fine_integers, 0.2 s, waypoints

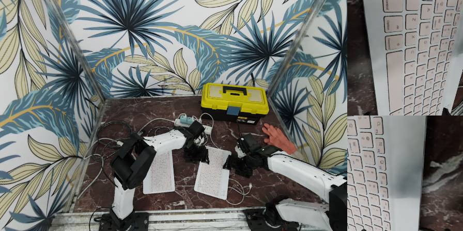R 197 -178 47, 13 33 -94, -31 -88 -35, 62. L 238 -45 55, -16 -48 -86, -26 -82 51, 62. Camera -91 76 832, 63 1 -78, -2 -100 -3
19706,-17808,4741,-27489,4659,-1106,6248,23845,-4513,5529,25820,-4053,-1145,6221

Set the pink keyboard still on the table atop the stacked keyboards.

19317,-16606,5773,-26777,4238,-957,6346,23457,-4682,5710,25763,-4073,-1499,6305
